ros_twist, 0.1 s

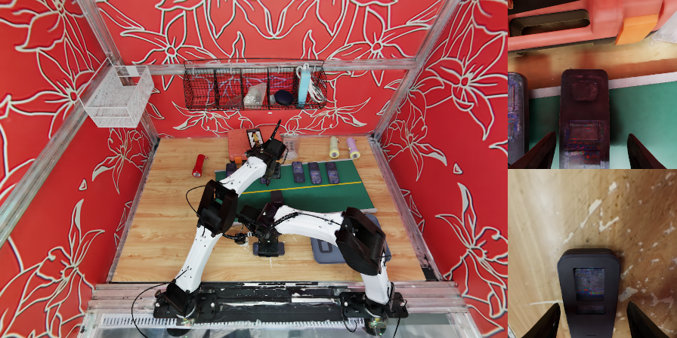R 185 30 27, -1 0 -100, 100 -2 -1, 65. L 503 23 51, 47 -2 -88, -4 -100 1, 67. Camera -99 63 864, 61 2 -79, 0 -100 -2

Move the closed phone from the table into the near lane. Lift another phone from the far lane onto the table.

right_twist: {linear: {x: 0.002, y: -0.001, z: 0.003}, angular: {x: 0.00, y: 0.00, z: 0.00}}
right_gripper: {position: 0.065}
left_twist: {linear: {x: -0.001, y: -0.003, z: 0.005}, angular: {x: 0.00, y: 0.00, z: 0.00}}
left_gripper: {position: 0.068}
